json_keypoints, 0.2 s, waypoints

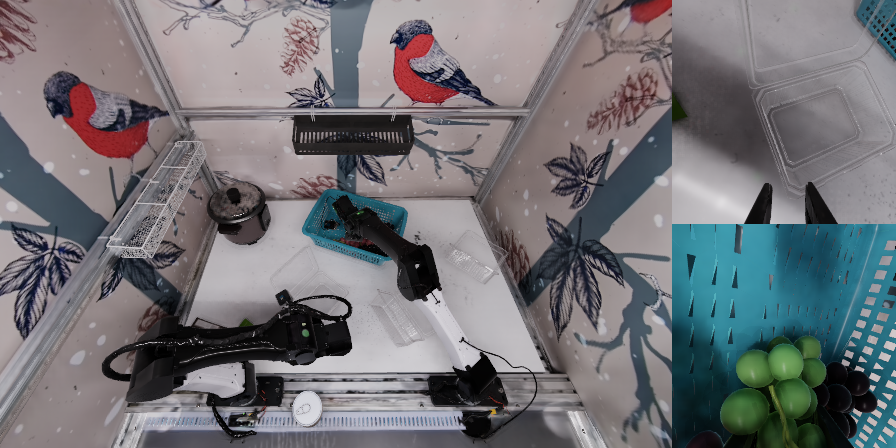R 549 -26 41, 58 -14 -80, 80 -11 60, 34. L 152 148 126, 62 16 -77, 47 -86 20, 19. Camera -126 53 880, 64 0 -77, 0 -100 0
{"right": {"points": [479.2, -10.1, 137.3, 527.6, -23.5, 25.0, 570.4, -29.4, 57.1]}, "left": {"points": [77.0, 129.3, 218.6, 160.7, 131.2, 130.3, 142.4, 164.9, 122.4]}}

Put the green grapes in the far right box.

{"right": {"points": [477.5, -8.8, 137.7, 530.2, -22.5, 28.8, 563.2, -27.1, 53.2]}, "left": {"points": [76.9, 129.2, 218.4, 160.7, 131.1, 130.3, 142.2, 165.2, 122.4]}}
